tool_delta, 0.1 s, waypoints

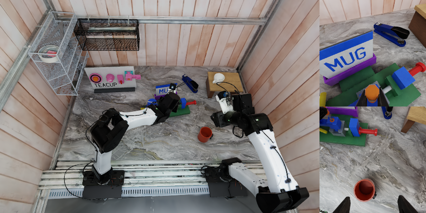R 294 726 416, -20 80 56, 94 0 33, 63. L 84 811 572, 27 50 82, 95 0 -32, 14. Camera 950, 2 84 54, 100 -2 0

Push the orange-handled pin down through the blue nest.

R500500500500500500501 L493499504500501500486
